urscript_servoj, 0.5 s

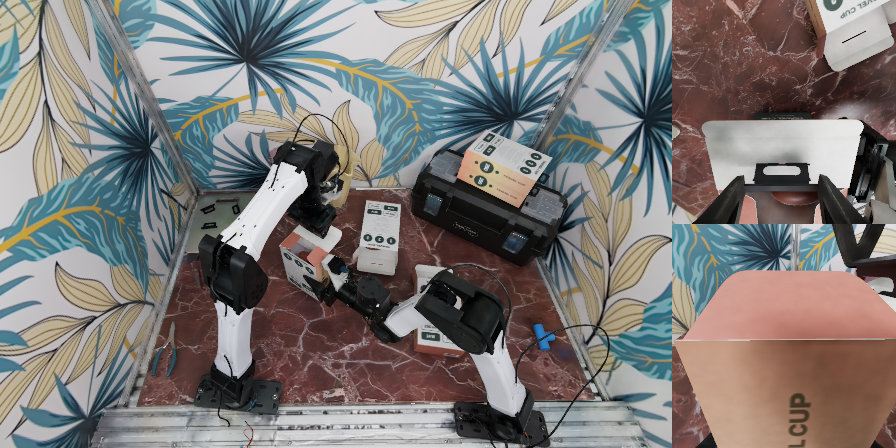R joints 56 126 53 74 -3 -2, 294 158 116, 52 86 -3, 86 -52 -1, 56. L joints -22 113 123 -94 2 8, 354 160 220, 7 -5 -100, -50 -87 1, 51. Camera -135 55 883, 61 6 -79, 10 -100 0
servoj([0.9735, 2.1925, 0.9191, 1.2915, -0.0478, -0.0333]) # right
rq_move(96) # right
servoj([-0.3884, 1.9774, 2.1489, -1.6369, 0.0306, 0.1389]) # left
rq_move(109) # left

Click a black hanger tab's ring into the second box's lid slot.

servoj([0.9751, 2.1929, 0.9191, 1.2915, -0.0553, -0.0377]) # right
rq_move(100) # right
servoj([-0.3903, 1.9534, 2.0785, -1.5830, 0.0335, 0.1378]) # left
rq_move(139) # left
